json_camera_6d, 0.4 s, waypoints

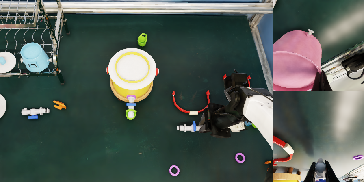R 217 121 852, -39 40 83, -2 90 -44, 18. L -473 201 709, -2 45 89, 83 50 -24, 3. Camera 866, 5 -43 -90
{"right": {"position": [0.217, 0.121, 0.852], "rotation": [0.919, 0.188, 0.348, -0.015, 0.896, -0.443], "gripper": 0.018}, "left": {"position": [-0.473, 0.201, 0.709], "rotation": [0.558, -0.735, 0.386, 0.830, 0.503, -0.240], "gripper": 0.003}}

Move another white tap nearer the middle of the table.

{"right": {"position": [0.201, 0.130, 0.867], "rotation": [0.887, 0.308, 0.344, -0.144, 0.893, -0.426], "gripper": 0.006}, "left": {"position": [-0.473, 0.202, 0.709], "rotation": [0.558, -0.735, 0.386, 0.830, 0.503, -0.241], "gripper": 0.000}}
